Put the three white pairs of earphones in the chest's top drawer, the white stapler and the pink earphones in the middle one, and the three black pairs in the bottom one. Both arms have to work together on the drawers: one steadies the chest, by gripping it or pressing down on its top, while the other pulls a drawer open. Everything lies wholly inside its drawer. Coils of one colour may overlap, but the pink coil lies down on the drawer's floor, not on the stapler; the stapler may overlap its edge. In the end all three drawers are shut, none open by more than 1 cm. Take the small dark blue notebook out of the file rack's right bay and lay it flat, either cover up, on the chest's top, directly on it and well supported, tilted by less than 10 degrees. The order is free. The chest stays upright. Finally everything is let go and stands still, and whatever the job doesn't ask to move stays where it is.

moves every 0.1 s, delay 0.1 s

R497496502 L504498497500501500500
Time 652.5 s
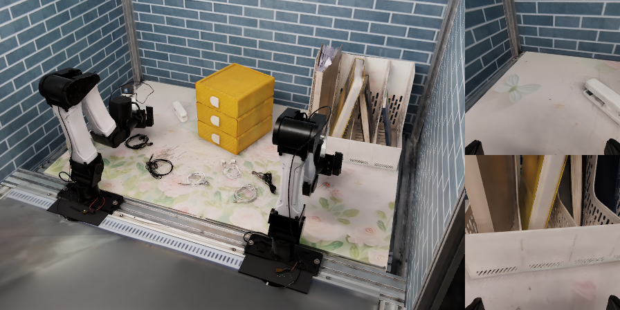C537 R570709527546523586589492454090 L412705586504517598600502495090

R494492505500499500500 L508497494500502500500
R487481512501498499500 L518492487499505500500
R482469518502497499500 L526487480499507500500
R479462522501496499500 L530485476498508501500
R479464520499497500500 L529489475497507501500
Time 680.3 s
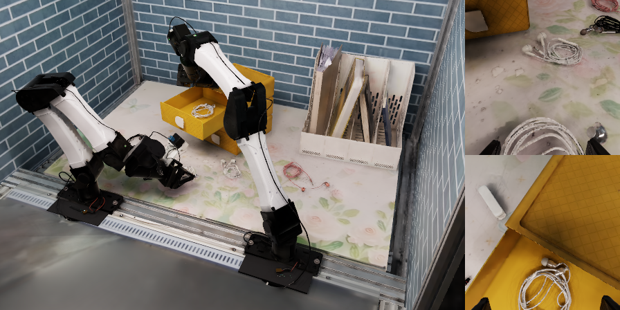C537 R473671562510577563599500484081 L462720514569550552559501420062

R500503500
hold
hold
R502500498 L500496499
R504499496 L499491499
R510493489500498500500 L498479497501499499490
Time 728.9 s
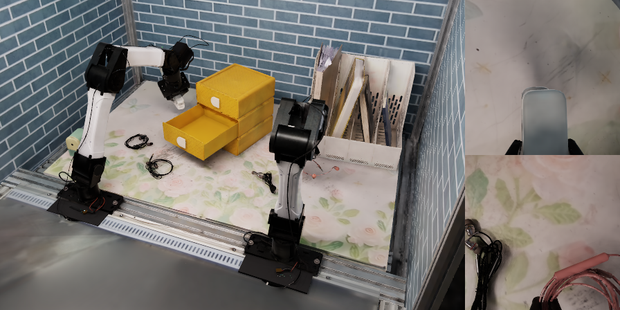C537 R542716523479587545591500542006 L444709611497585553589479540031

R459462500517495509495
R449456503520494512495
R441453504521494513495
R439452506522494515495
R438452508521494515495
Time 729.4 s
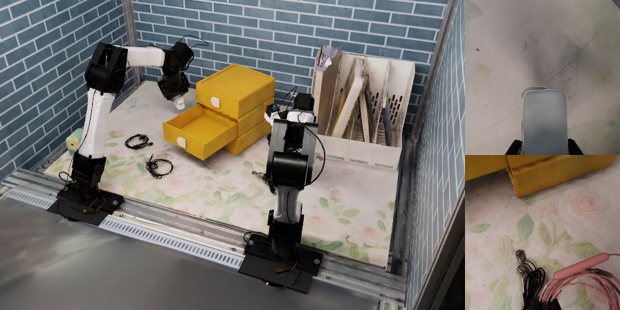C537 R526701522468573561587498548006 L444709611497585553589479540031

R439451510520495515495
R440450512518495515495
R442449514518496514495
R445449516516498512495
R445445518516498511495
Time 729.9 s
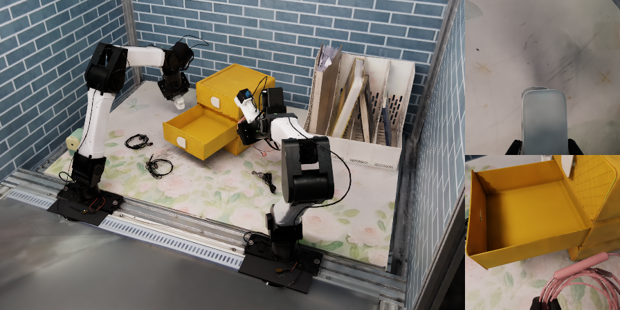C537 R500686522448552568580501560006 L444709611497585553589479540031

R446440522514498509495
R447437524513499509495
R448439525510498506495
R449444523507497504495
R455454523502497500495
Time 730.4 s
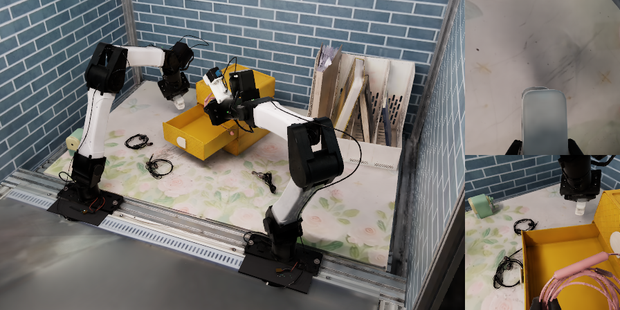C537 R476668528436540566572501569006 L444709611497585553589479540031

R461466520497497496495
R474480514495499495495
R479495513492499491495
R481505513488498487495
R482517518485497483495
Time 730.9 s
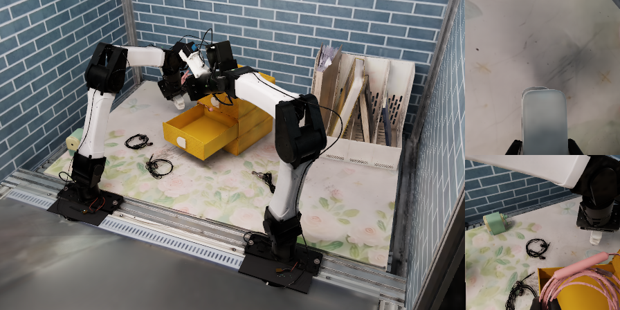C537 R461656535434544561568501573006 L444709611497585553589479540031

R486529518484496480495
R494544513483496478495
R499551511484497478495
R503545507487498481495
R505543508489498483495
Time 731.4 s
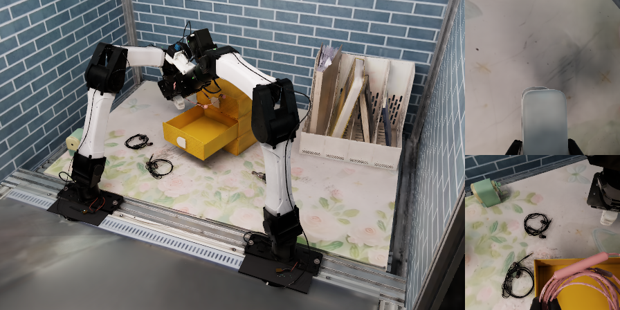C537 R455667543443568547565502576006 L444709611497585553589479540031

R506541509491498485495
R505541512492499485495
R505545512492499486495
R506546513493499487495
R506538510495499490495
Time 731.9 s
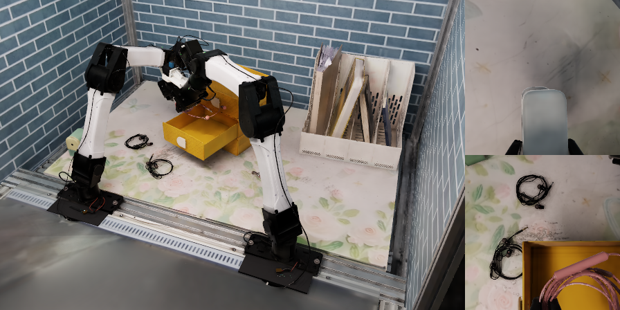C537 R455685546455582534564503577006 L444709611497585553589479540031

R506535510498500492495
R505534509500500494495
R507535512501500496495
R509539515501500497495
R511536521
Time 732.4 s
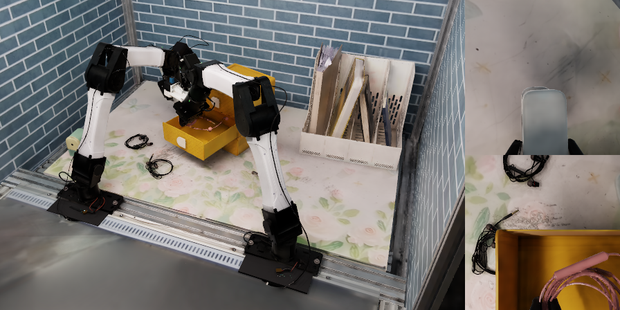C537 R457698548461587529564503577006 L444709611497585553589479540030

R512533523503499499495
R509527522503499499495
R507524519502498500495
R503518513502498500495
R500515508
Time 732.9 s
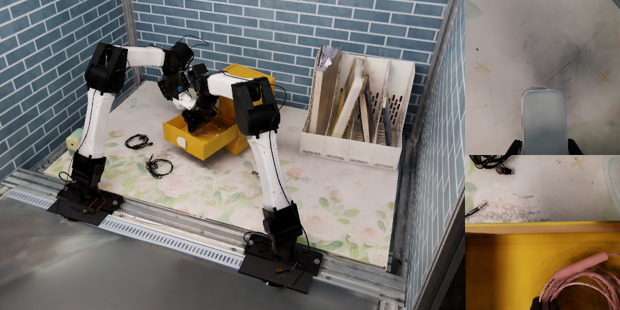C537 R462708555463588531565501576006 L444709611497585553589479540030

R499511504
R498509503
R498509502500498500514
R499509501500498500513
R499509501499498499510
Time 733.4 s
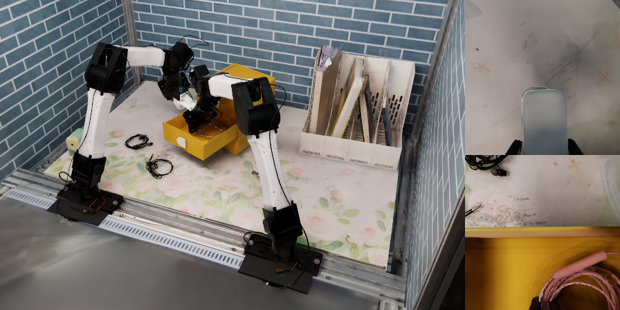C537 R462709556462587532564500576012 L444709611497585553589479540030

R500509501
R500503501
R500494501
R500484500
R500475500
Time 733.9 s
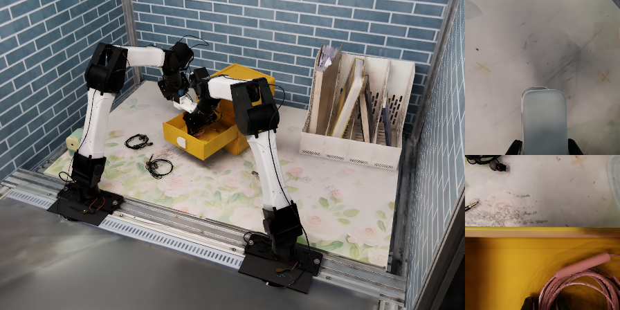C537 R462712556462588530563500578017 L444709611497585553589479540030

R500462500
R500455499
R501456497
R503462494
R504477491496500498500
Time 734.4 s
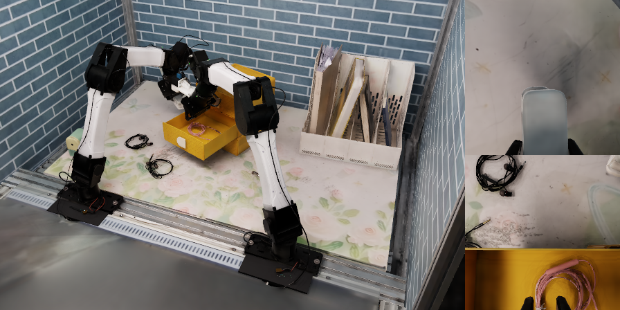C537 R461696559460585534563498578017 L444709611497585553589479540030

R505487490495500498500
R504496490495500498500
R503498493497500498500
R502498495
R501496497
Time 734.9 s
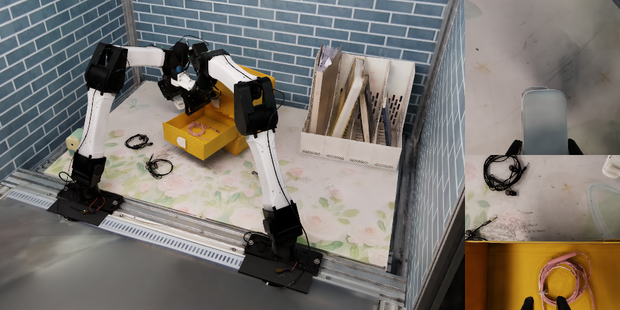C537 R462692557461587531563500578017 L444709611497585553589479540030

R501496497
R501496498
R501496499
R501496500
R500497500
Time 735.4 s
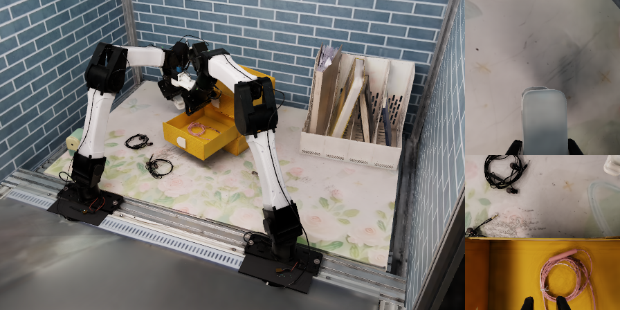C537 R462691557462587531563500578017 L444709611497585553589479540030

hold
hold
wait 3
R504497500500502500500 L499496497500501500490
R507493500501504501500 L499491494500503500490
R514483498502508502500 L498480484498507501490
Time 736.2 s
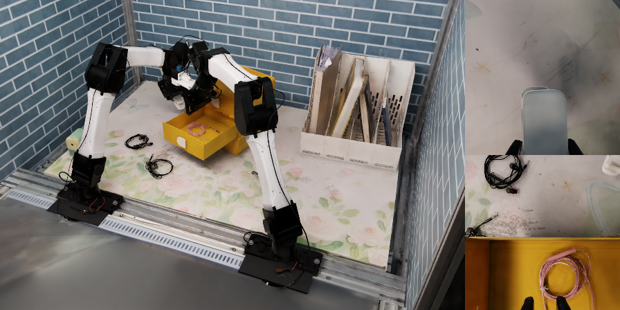C537 R462691556462587531563500578017 L444709611497585552589479540030

R521473497504512502500 L497469474497510501490
R533457497506518504500 L497455459496516501490
R541442498510522505500 L499448447496520502490
R542443500510522506492 L501457442495521503490
R540453501509520505492 L503471442494520504490
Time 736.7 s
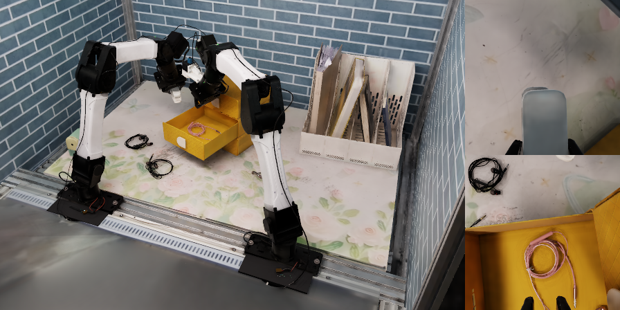C537 R472682556467585540575498567016 L445695602504586552594480526030

R536465502507518505500 L502485445493518505490
R525480501504514503500 L499496459493513505490
R525482504504513503500 L501496459494512505490
R528478505506514504500 L503493458496512504490
R534474506507516504500 L506490451497514504490
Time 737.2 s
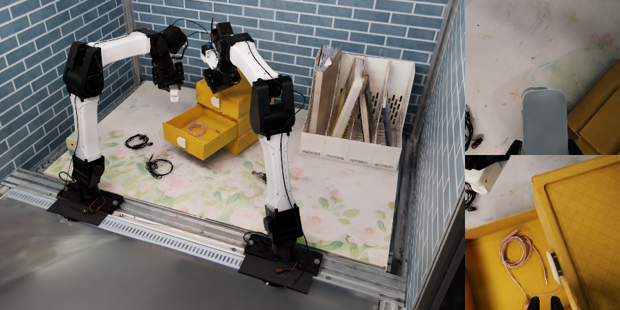C537 R484673558473582550586497551009 L447687586511588546598484508030

R529474504507513504500 L504490460497511503490
R528475506508513504491 L504491461498511503490
R529478508508513504491 L505494460498512504490
R534480511509515505500 L508494455499514505490
R528482508508512504500 L505495464499511504490
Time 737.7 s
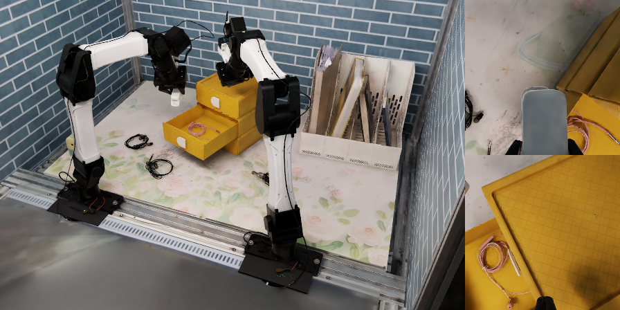C537 R495668561479579557593498537000 L453683571516589543599487491030

R529482509509513504500 L505497466501511505490
R530482511510513504500 L506500466501513505490
R531483512510514504500 L508500464502514506490
R523483509509510503500 L515501463503518506490
R513483505508507503500 L517503466505519506490
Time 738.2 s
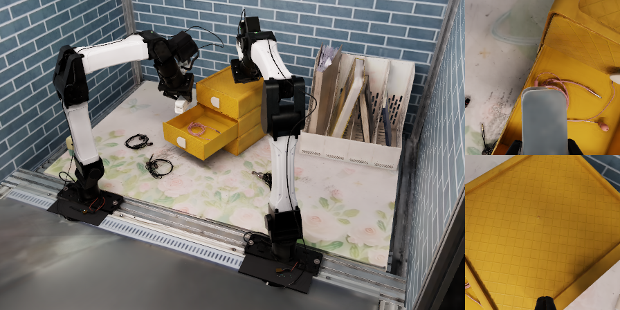C537 R507667566486576563598499522000 L460681557521589540595490471030

R504484501506503502500 L510504477505514505490
R500485499505502502500 L513509484506515504490
R500485498505502502500 L519511491507517502490
R500485498505502502500 L522518495508518502490
R500486498505501501500 L524524497508518501490
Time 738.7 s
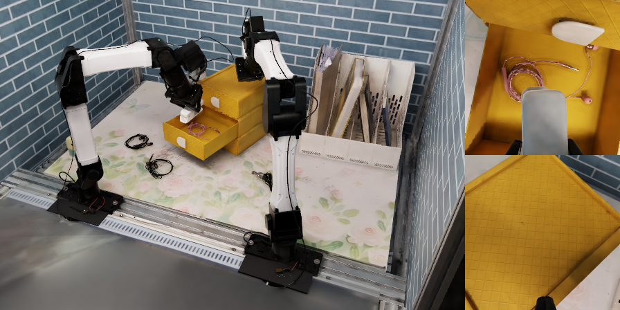C537 R510666567488575566598500518000 L467684548526589538586496450030

R500490499504501501500 L519532501506513501490
R499497500 L515537504504509500490
R499503501 L512538504503505500490
R499505501 L509537503502503499490
R499504501 L508532502502502498490
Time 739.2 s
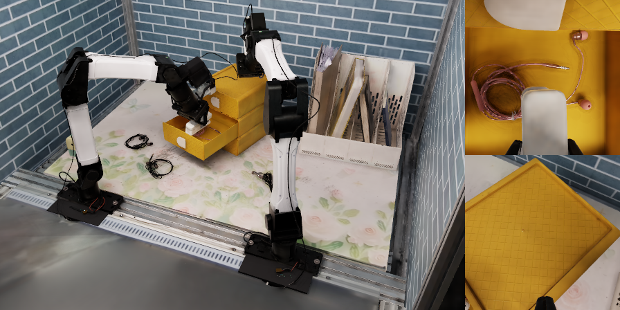C537 R510662566488571569599500517000 L472696547529588538579501438030

R499504501 L507527502502501498490
R499504500 L507520502502501497490
R499504500 L507515502
R499502500 L505510501
L503507501
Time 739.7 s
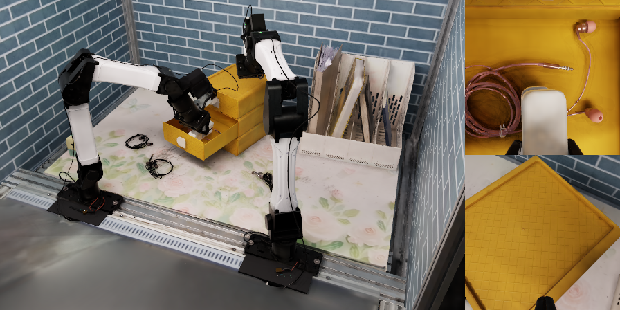C537 R510663566488571569599500517000 L473704547530587538578501437030

L502506500500500500514
L500507499500500501511
L500508499500500501510
L499508499
L498505498
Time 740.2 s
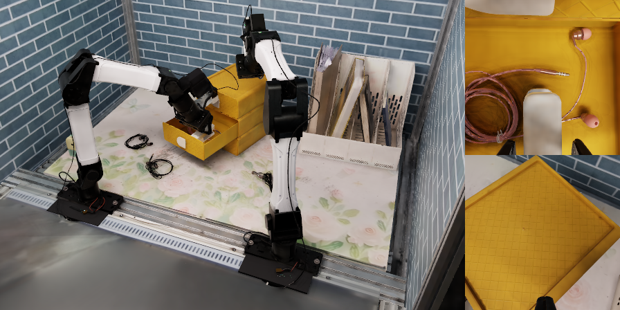C537 R510663566488571569599500517000 L474704548532586539578500437041

L497500498
L498486499
L497474499
L495460496501500500500
L490454492502500499500
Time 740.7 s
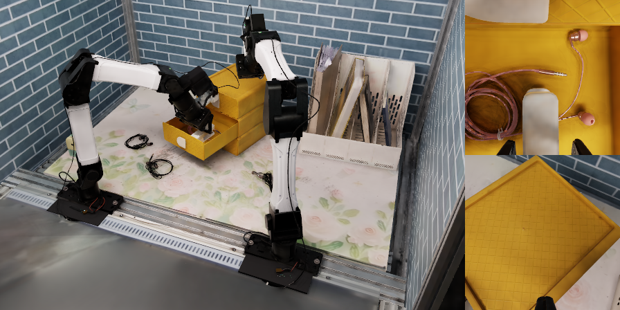C537 R510663566488571569599500517000 L475701548532586539577500437041

L485462490502499499500
L477464484505499497500
L471467479508498495500
L472474479508498495500
R500502500 L467487477508496494490
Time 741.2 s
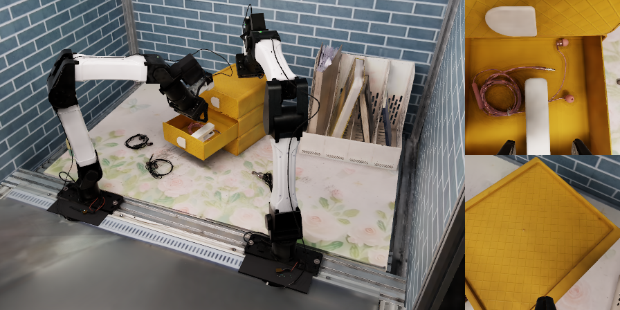C537 R510662566488571569599500517000 L471688542538582543575500434041

L466497478509495494490
L464504475510495493494
L468506478511495490482
L472509482511494488483
L475513485510493488491
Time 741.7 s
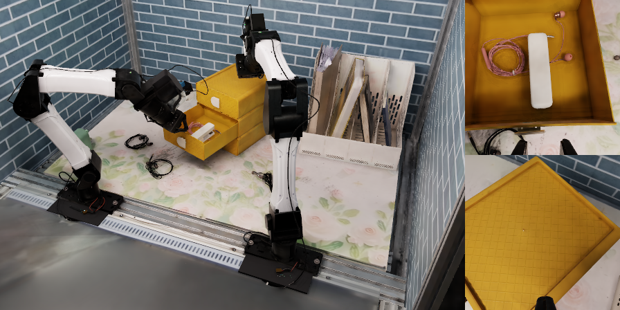C537 R510663566488571569599500517000 L458690529544575550574503432019

L481516491510493489485
L486516498509493489485
L490515503508493489500
L494509504506493490500
L499505506505494490500
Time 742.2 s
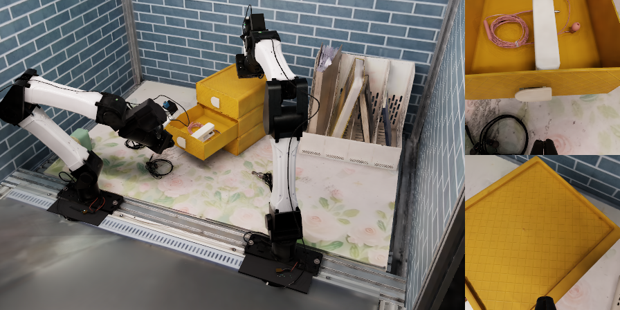C537 R510663566488571569599500517000 L451701523548566558574505433000

L501502508504495491500
L501503508503496493500
L501502508502497494500
L502501507502497494500
L500502508503497495500
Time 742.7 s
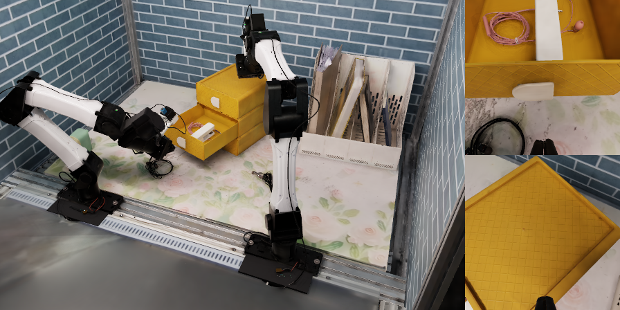C537 R510663566488571569599500517000 L451705524551562560576502435000

L500503508503497496500
L499502508503497497500
L499499508503497497500
L498498507502497498500
L497498507502497499500
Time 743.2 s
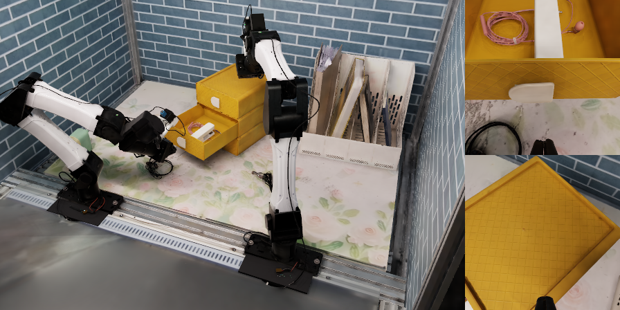C537 R510663566488571569599500517000 L452706524553559561576500435000

L497498506502497499500
L497499506502498500500
L496499506502498500500
L496499505
L498498503
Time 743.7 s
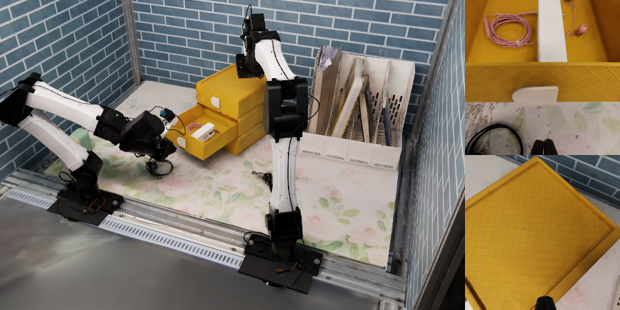C537 R510663566488571569599500517000 L452706525552558562577500436000

L499498502
hold
hold
hold
hold
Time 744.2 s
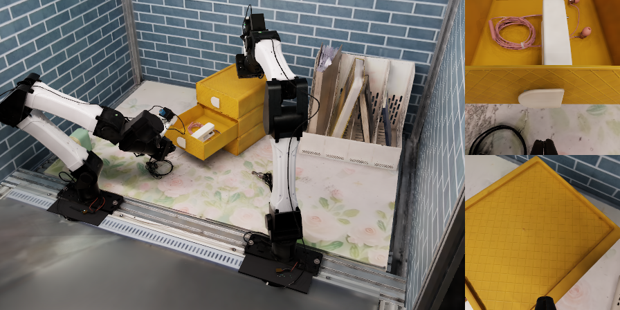C537 R510663566488571569599500517000 L451706526552558563577501436000

hold
R499503505
R499505509
R497511521 L502500502
R495512530 L504500504
R494512534 L511500511
R495512532504500500500 L517501515
R496508523505500501500 L525501521500502499500
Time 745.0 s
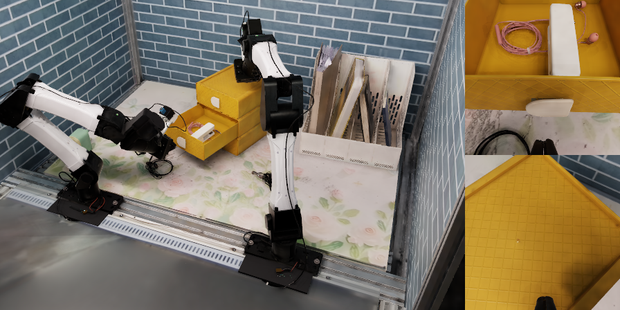C537 R509672574489575565599500517000 L451706529549557566579502439000

R497504516506500501500 L533497524502504495500
R498499510506500501500 L541492526504505492500
R499501507505500501500 L545488528506506489500
R499497505504500501500 L541485522506506489500
R500499503503500500500 L543481524507507487500
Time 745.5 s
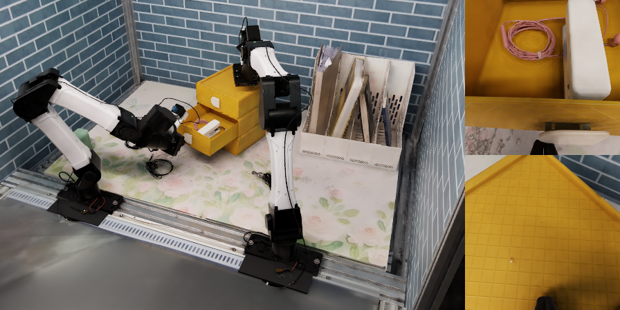C537 R508676578488573567599500517000 L458711541546556569580506441000

R500501500 L547478527509507485500
R500502499 L545477525508506485500
R501505498 L547475527509506484500
R501508496 L549472528510506483500
R501508495 L544472523508506485500
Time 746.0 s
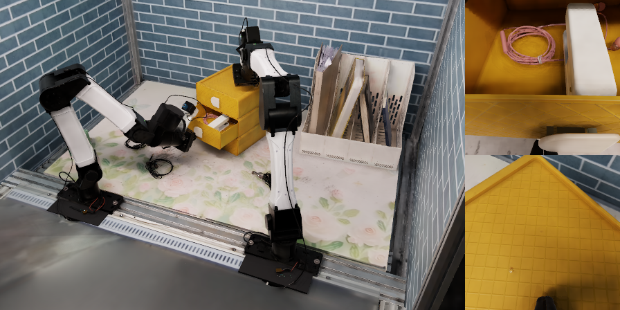C537 R508676580488571570599500517000 L466712552550548572580506440000

R501511495 L541472520507506486500
R501514495 L538473518506506487500
R501516494497500499500 L537476518505505488500
R501518493496500499500 L535477517504505489500
R501519493495499499500 L532478513503505490500
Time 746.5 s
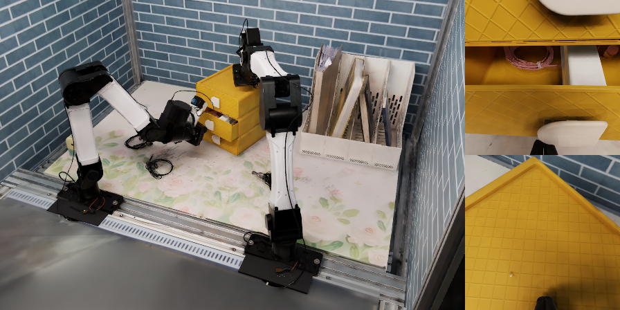C537 R507676581488568572599500517000 L475711561553541574580505440000

R501520493494499499500 L531479512503505491500
R501520492493499499500 L528481509502505492500
R501520491493499499500 L524484506502505493500
R502520491493499499500 L517488503501505495500
R502520491493499499500 L515492501500504496500
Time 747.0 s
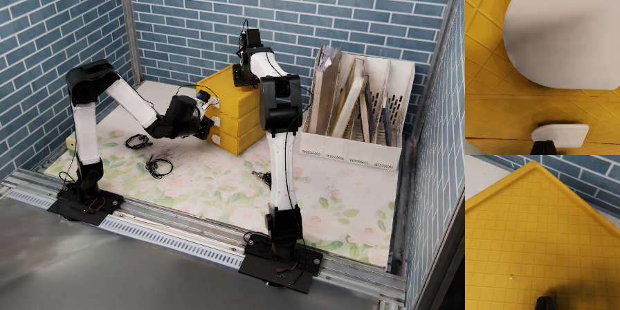C537 R507676581488567573599500517000 L480707565555537575580503440000

R502520490492499499500 L514492501500504496500
R502520490492500499500 L514492502500504496500
R502520490492500498500 L511492498500504496500
R502520490492500498500 L507492495500503496500
R502519490492500499500 L501495488501503496514
